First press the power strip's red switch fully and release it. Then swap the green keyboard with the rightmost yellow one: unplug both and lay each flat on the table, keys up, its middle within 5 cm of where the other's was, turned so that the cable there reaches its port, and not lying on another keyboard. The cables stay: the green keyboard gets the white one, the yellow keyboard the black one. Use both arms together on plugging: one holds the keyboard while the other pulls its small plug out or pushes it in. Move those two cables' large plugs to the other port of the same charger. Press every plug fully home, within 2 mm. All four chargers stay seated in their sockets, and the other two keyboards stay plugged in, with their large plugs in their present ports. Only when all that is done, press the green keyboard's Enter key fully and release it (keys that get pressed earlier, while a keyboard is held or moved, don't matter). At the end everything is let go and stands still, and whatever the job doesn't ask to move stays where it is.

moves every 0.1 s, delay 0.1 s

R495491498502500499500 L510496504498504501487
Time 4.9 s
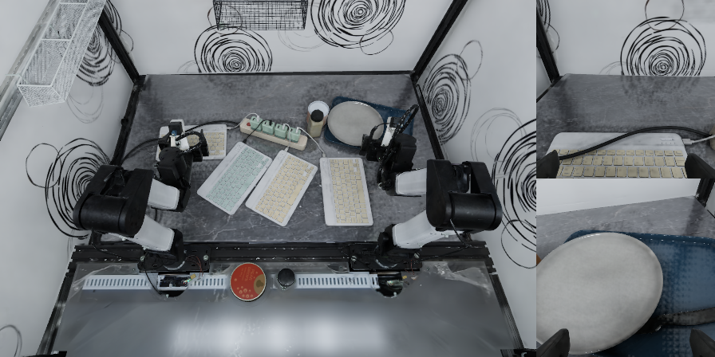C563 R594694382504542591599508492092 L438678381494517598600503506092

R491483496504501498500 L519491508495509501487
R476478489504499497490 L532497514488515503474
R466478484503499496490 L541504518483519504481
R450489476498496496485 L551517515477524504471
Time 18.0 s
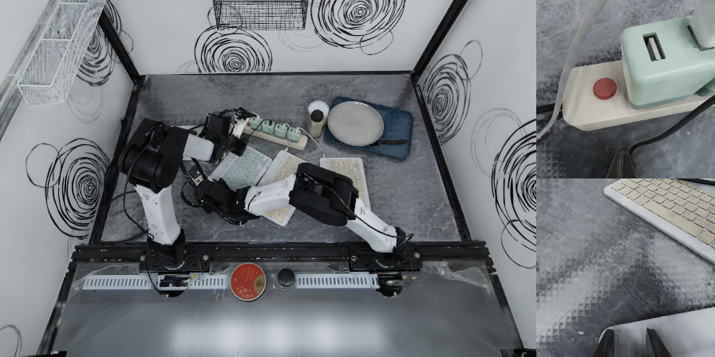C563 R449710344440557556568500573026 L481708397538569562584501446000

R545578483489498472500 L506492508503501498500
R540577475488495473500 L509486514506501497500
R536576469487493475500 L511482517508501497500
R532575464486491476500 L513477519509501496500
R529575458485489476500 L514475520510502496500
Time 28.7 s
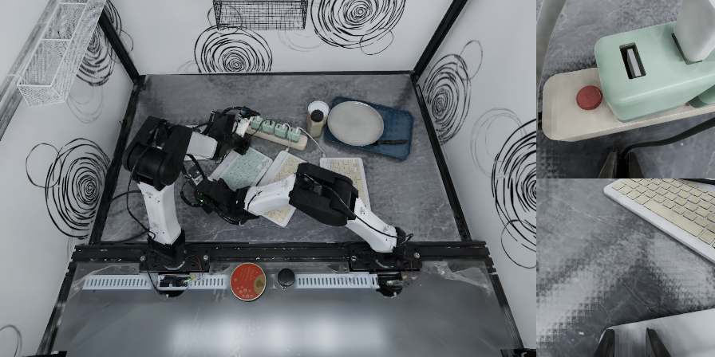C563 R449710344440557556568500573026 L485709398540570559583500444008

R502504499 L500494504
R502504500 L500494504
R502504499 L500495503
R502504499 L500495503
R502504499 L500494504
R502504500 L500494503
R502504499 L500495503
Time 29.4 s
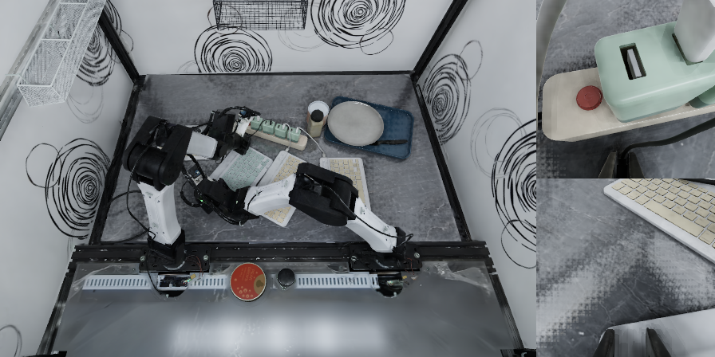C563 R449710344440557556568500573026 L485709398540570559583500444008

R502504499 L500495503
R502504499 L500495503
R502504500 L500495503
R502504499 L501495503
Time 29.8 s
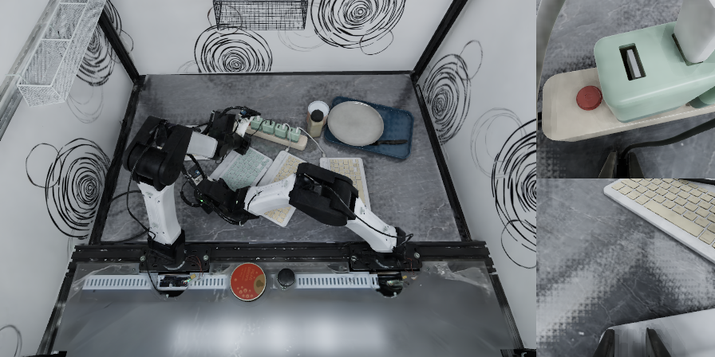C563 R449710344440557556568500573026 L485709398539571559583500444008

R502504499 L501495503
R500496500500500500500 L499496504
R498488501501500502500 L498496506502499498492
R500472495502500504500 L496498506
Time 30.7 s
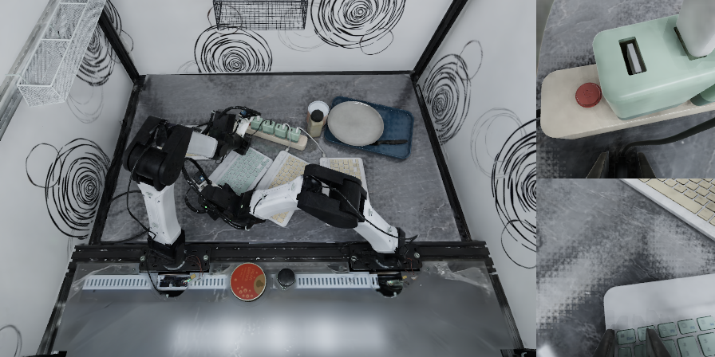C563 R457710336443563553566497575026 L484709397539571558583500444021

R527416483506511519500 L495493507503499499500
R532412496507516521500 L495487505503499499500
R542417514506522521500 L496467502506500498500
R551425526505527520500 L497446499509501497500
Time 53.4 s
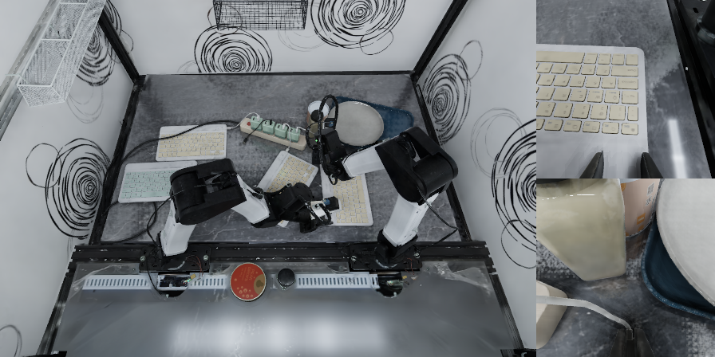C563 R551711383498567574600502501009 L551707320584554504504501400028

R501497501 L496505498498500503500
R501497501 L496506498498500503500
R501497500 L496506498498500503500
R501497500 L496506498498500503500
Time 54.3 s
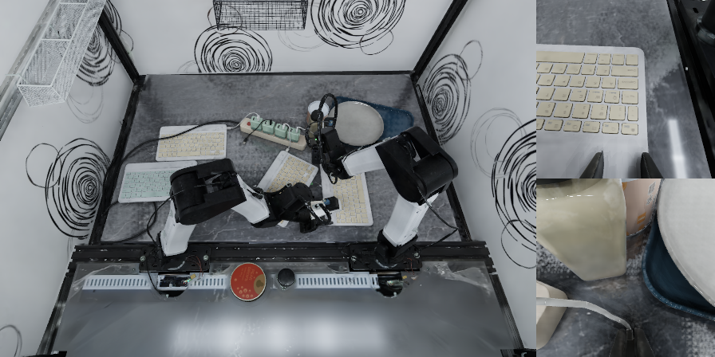C563 R551711383498568573600502501009 L551707320584554504504501400028

R501497500 L496506498498500503500
R500497501 L496506498498500503500
R500498501 L496506498
R499498501 L497505498
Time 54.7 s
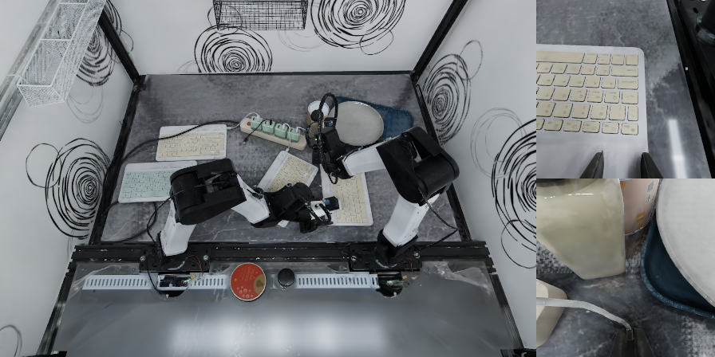C563 R551710383498569573600501501009 L551707320584554504504501400028

R499498501 L497505498
R500498502 L497505498
R500498502 L497504498
R500498501 L497504498
R499498501 L497504498
R500498501 L497504498
R500498501 L497504498
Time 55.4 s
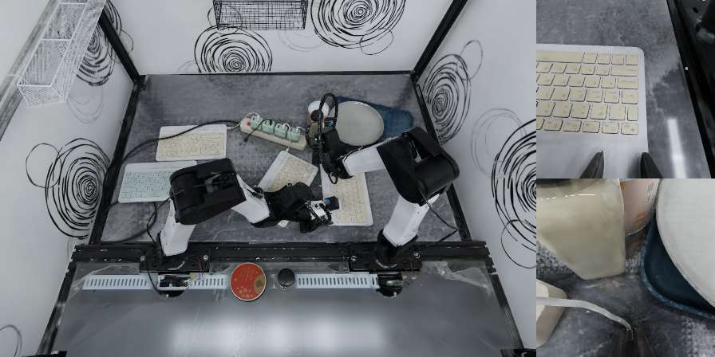C563 R551710383498569573600502501009 L551707320584555503504501400028

R500498501 L497504499
L497504499
L497504499
L498504499
L498504499
L498504499
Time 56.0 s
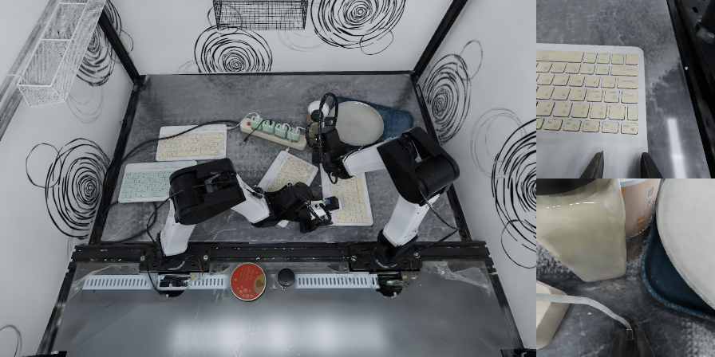C563 R551710383498568573600502501009 L551707320583555503504501400028

L498504500
L498504500
R500501500 L500496500500500499500
R500502501501500500491 L502489500501500498500
R501503500 L497472501502501495500
R502506500500500499491 L493456501503501492500
R501506499499500499514 L489462502503501493500
R501506499 L493467507504500492500
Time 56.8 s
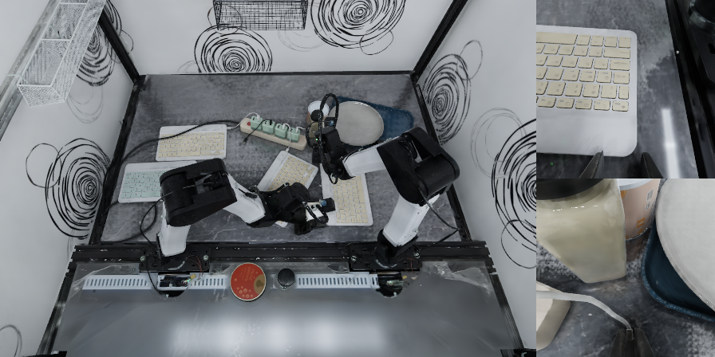C563 R551710383498567574600503501009 L545708317579562500503496400028

R501506499499500499510 L509463513507499487500
R501507499 L516462514508500486500
R502508498497500498500 L520462513509500485500
R502508497497500498500 L521462514509500485500
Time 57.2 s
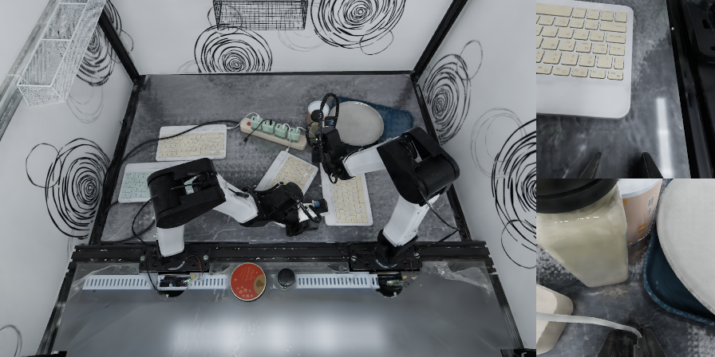C563 R550709384497566575600504501021 L540708316576565498503494400028

R502508497497500498500 L522462514509500484500
R502503495497500498500 L522462514509500484500
R502497494497500498500 L522463514509500484500
R501475492501500500500 L522463513509500484500
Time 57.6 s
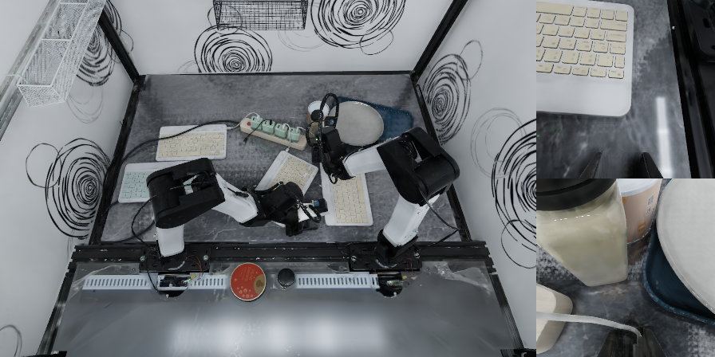C563 R551709384497567575600503501021 L540708316576565499504494400028

R500450493507501503500 L522465511508500485500
R504434484509501505500 L521468510507500486500
R507434474508500505500 L518473509506500488500
R525453464503501502500 L515472509503494492500
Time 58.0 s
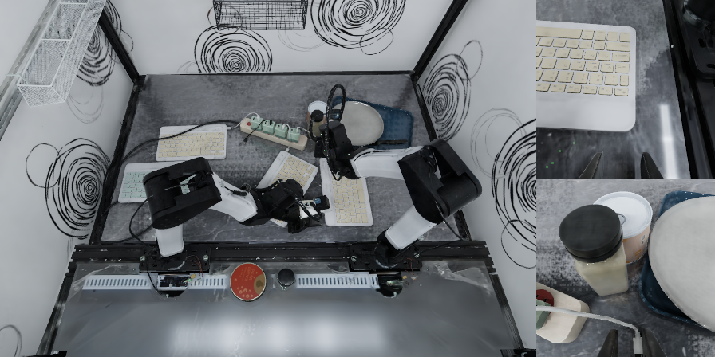C563 R551694382495560580600507501021 L542703318579561501503497400028

R539470460499502499500 L511470510500488497500
R559487469497505495500 L507476511494478506505
R571496479498506494500 L502488510488471515500
R576502487498506493500 L493502513486463522508
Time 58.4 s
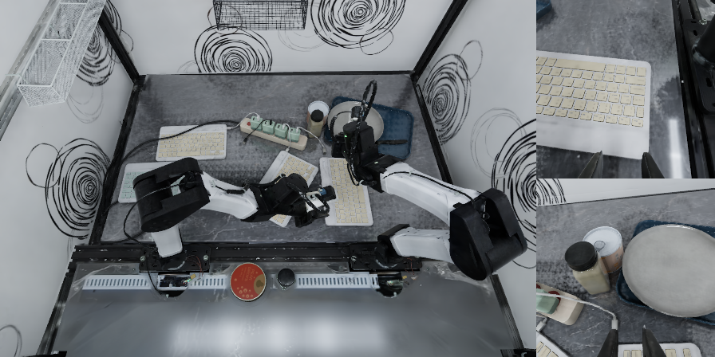C563 R564679373499554584600508496021 L547693322581557511514499401030

R574504489498504493500 L482513519486457527505
R562504492497501495500 L477516517484457529507
R551504494497499496500 L476516513482459529505
R532506495497496498500 L477521506479461530508
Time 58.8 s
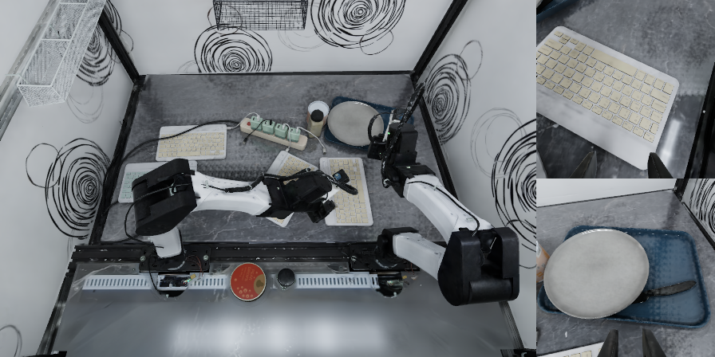C563 R593679371516554583598502480021 L549686327564571528547492412039

R520506495497494499500 L474528499476462531506
R504505497498493501500 L474534496474462530506
R496503499498493501500 L475535494473461528500
R492503499499494502500 L480539494471460524500
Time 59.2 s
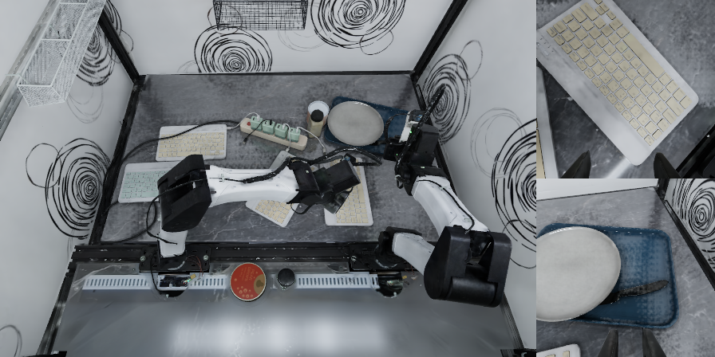C563 R602680369518555581598499479021 L550685330539587529575487435047

R492503499499495502500 L485542491469459520500
R493502500499496502500 L488543488467461516500
R494502499499496502500 L492542483466463513500
R495502499499497501500 L491538485473469511500
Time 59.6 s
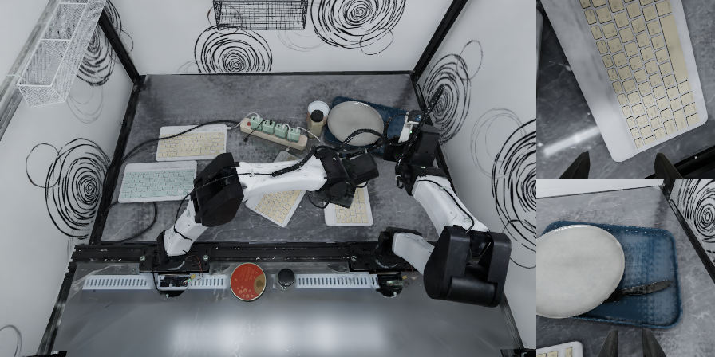C563 R601681369515556581598500482021 L552691330522597514594483469048

R497501500 L490534488479473511500
L487528490486482511500
L487524492491488510500
L487521493494493509500
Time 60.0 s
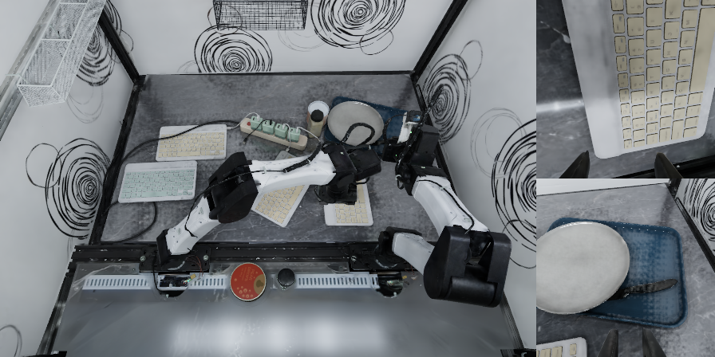C563 R600681369513557581599501484021 L553696329518598501598483492048

L488520493495495508500
L489520494496496508500
L489520495496496508500
L490518495497497507500
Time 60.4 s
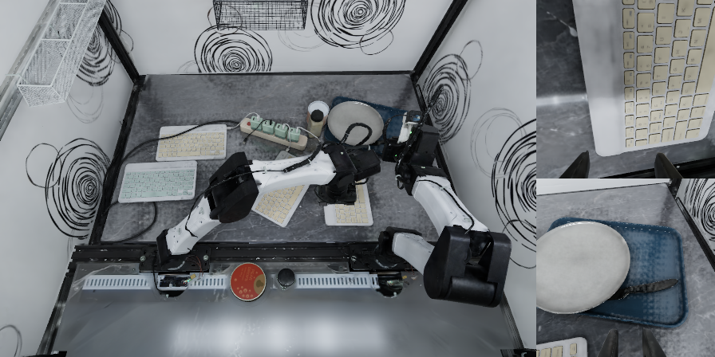C563 R600681369512557581599501484021 L552697328516599500599484496048

L493513496498498505500
L496505498
L498501499
L498501499
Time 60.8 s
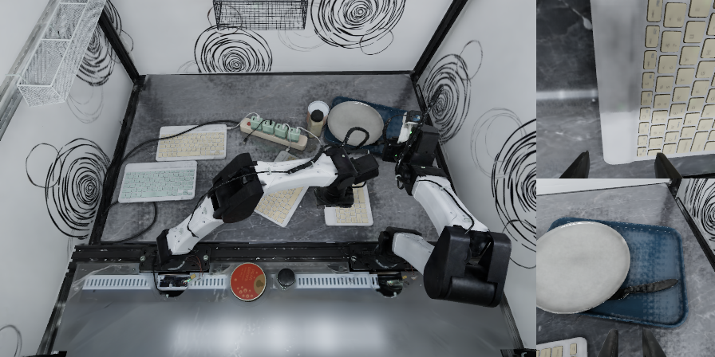C563 R600681369512557581599501484021 L550701328511599498599489499048

hold
hold
L502506501500501499500
L505512503500501498500
L505515504
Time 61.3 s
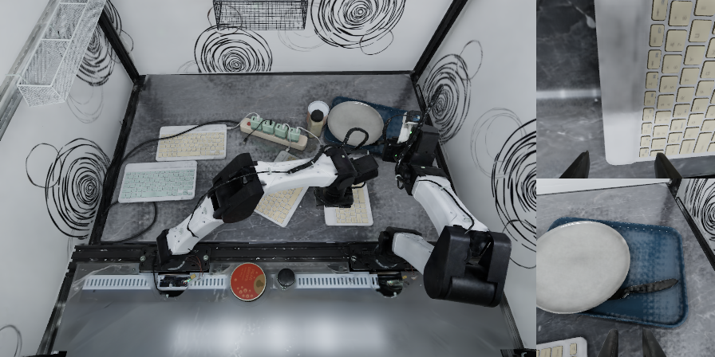C563 R600681369512557581599501484021 L550701327510599498599490499048

L504518504
L503518504
L503517505
L502516505500501499500
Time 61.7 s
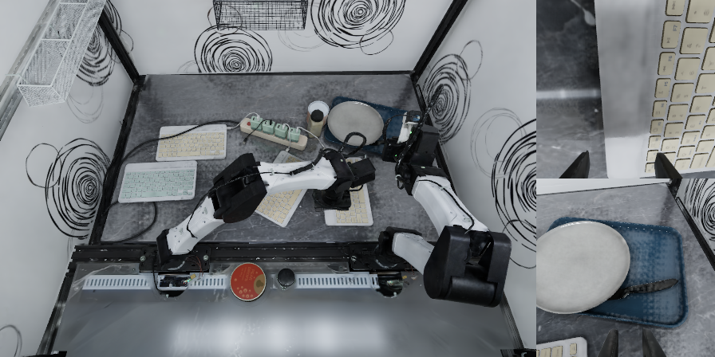C563 R600681369512557581599501484021 L549706327510599497600490499048

L500516503500501501500
L500512503
L500508502
L501504503
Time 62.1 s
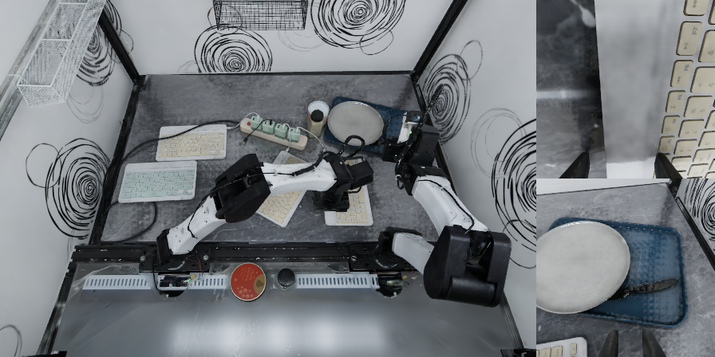C563 R600681369512557581599501484021 L549709327509600497600491500048

L501504503
L501505503500501499490
L501505503500501499490
L500505502500501500493
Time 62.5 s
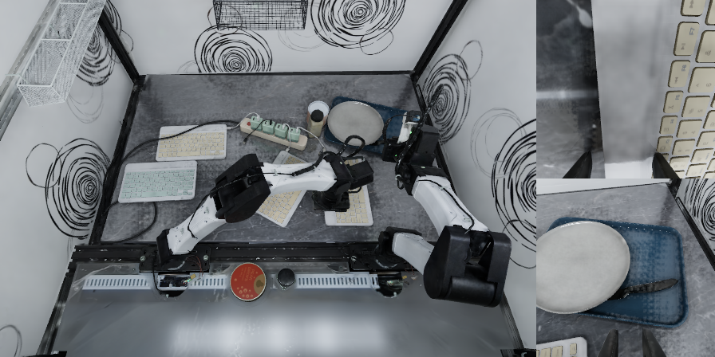C563 R600681369512557581599501484021 L550709327510599497600490500042

L498504502
L498504502
L497504502
L497504502501500501488
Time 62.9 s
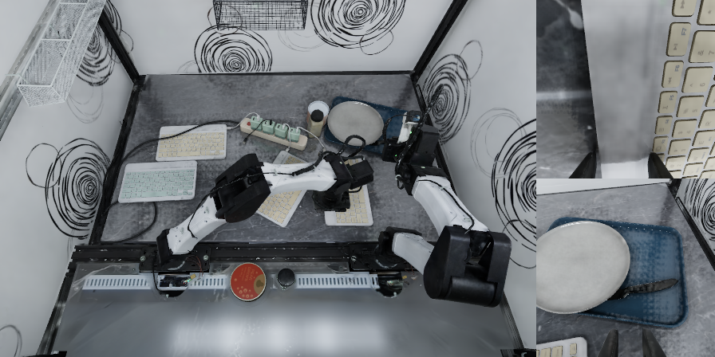C563 R600681369512557581599501484021 L550710328511599496599489499038

L498504502501499501488
L496504501501499502492
L497503501
L497503501
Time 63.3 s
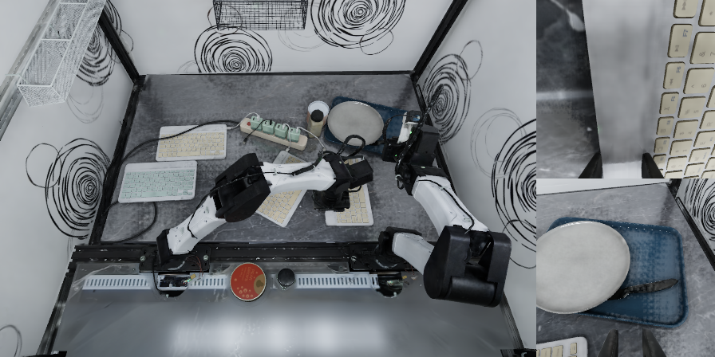C563 R600681369512557581599501484021 L550710328511599496599489498028

L498504501
L498504501501499501486
L498504501501499501486
L498504501501500501488
L498504501501500501488
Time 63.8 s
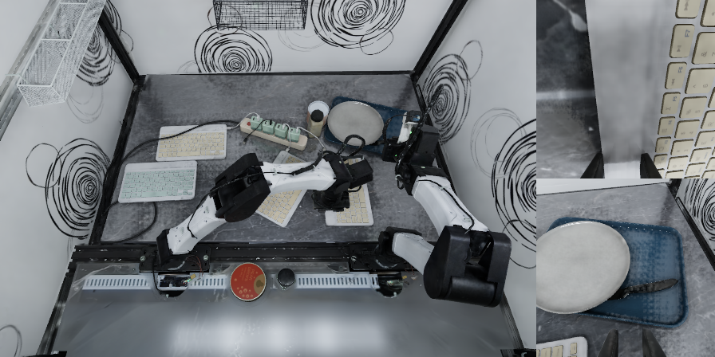C563 R600681369512557581599501484021 L550710328511599496599489499026

L498504501501500501488
L498504501
L498504501
L499495501
L500486501501499500490
L500476502
L500467501
L499461501
L501459501502500499490
L505464501502500497490
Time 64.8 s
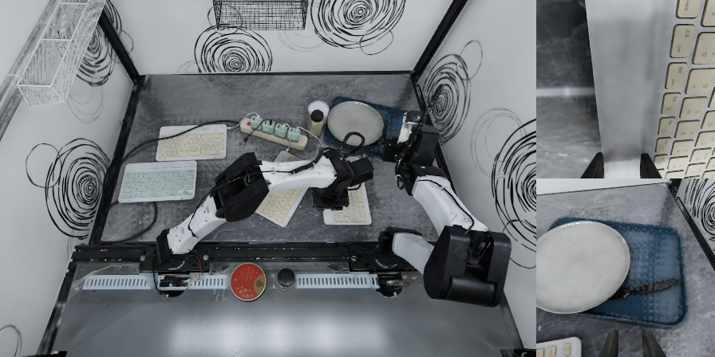C563 R600681369512557581599501484021 L548707328506600495600494499026

L507468501503500496490
L508474501503500495490
L508476501503500495490
L510476502503500494490
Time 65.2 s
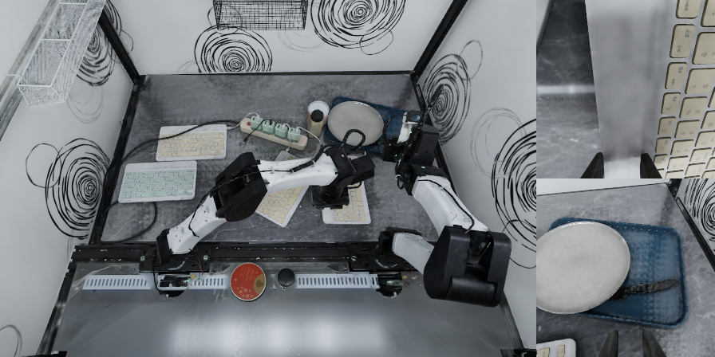C563 R600681369512557581599501484021 L547704328504600494600496499026

L511476502503500494490
L511477502503500494490
L509481501503500495490
L505486500502500497490
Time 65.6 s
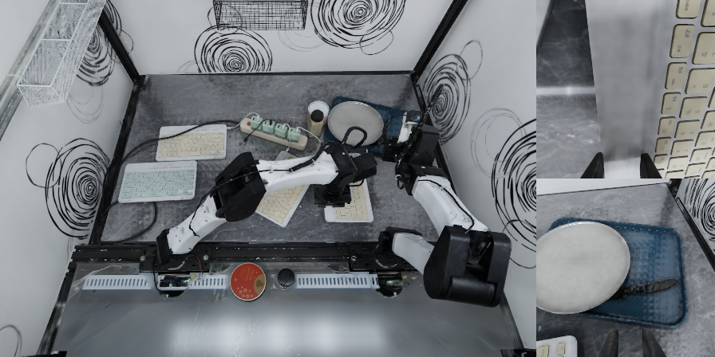C563 R600681369512557581599501484021 L548702328507600496600493499026

L502489499
L502489500
L503490500
L503493499
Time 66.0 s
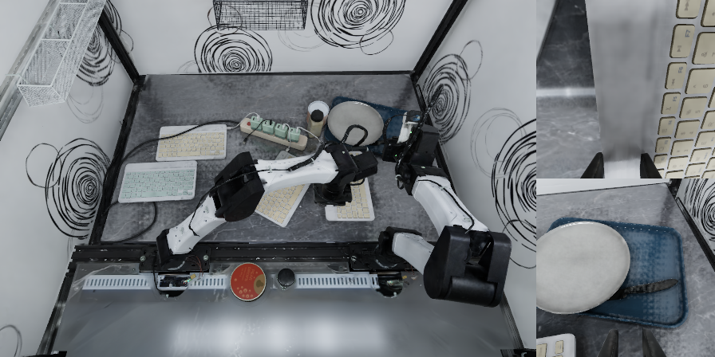C563 R600681369512557581599501484021 L548700329507600496600493499026

L502497499
hold
L500502499
L500502500
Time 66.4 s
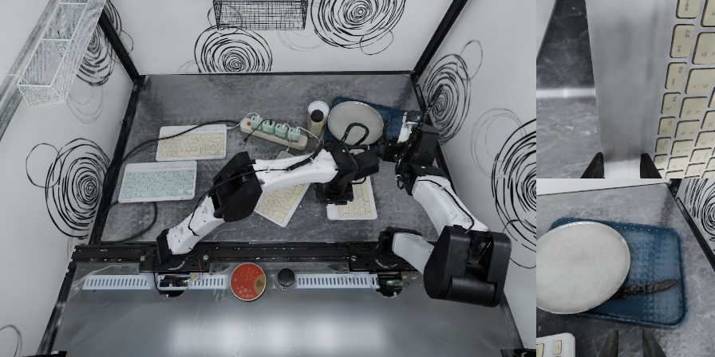C563 R600681369512557581599501484021 L549698329509600497600491499026

L499502500
L499502500
L499502500
L499502500
L499502500
L499502500
L499502500
L500483504502501493490
L500465507505503486490
L480461507505506486490
L466462508505508487490
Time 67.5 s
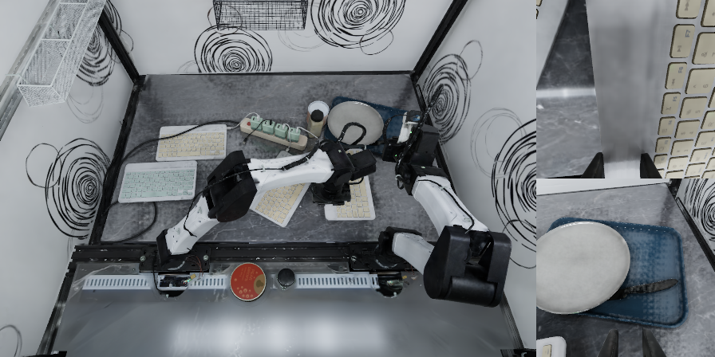C563 R600681369512557581599501484021 L546694328512599498599488498026

L448479509503510493490
L440496508501512498490
L436508506500514500490
L435510504500516501490
